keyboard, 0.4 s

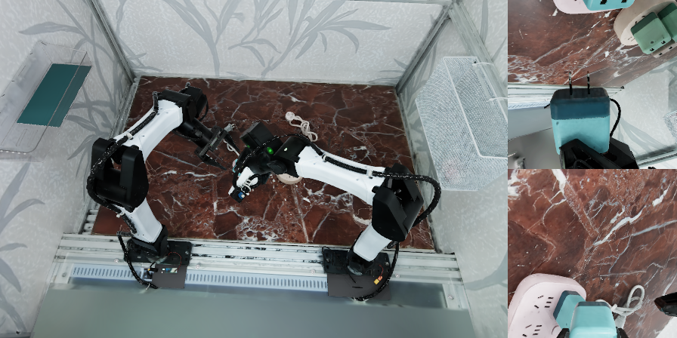R -32 768 401, -52 82 23, -74 -57 36, 26. L -66 739 430, 71 64 -29, 60 -35 72, 62. Camera 922, 1 88 47, 100 -1 0

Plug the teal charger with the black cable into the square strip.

R> d35 f2 w24 k22 e10 l8 x26 L> a24 r5 w29 i2 q6
